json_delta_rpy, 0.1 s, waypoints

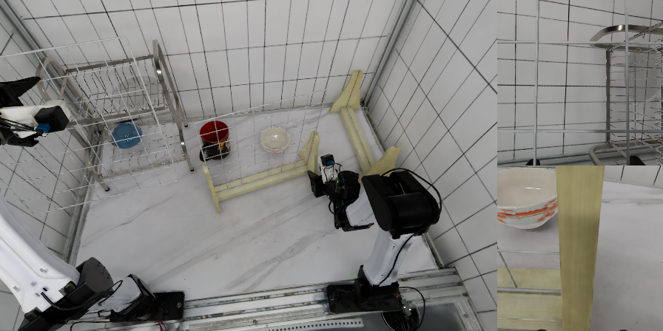R 401 -232 47, 89 29 -36, 31 -95 1, 44. L 295 374 529, 93 -28 -24, -27 -6 -96, 52. Camera -100 0 864, 55 0 -83, -4 -100 -3

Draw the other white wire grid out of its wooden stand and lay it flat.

{"right": {"position": {"x": 6.3, "y": 4.2, "z": -7.0}, "rotation": {"roll": 0.3, "pitch": 1.4, "yaw": -0.8}}, "left": {"position": {"x": 0.7, "y": -0.4, "z": -0.2}, "rotation": {"roll": 0.1, "pitch": -0.1, "yaw": 0.0}, "grip": 0.13}}
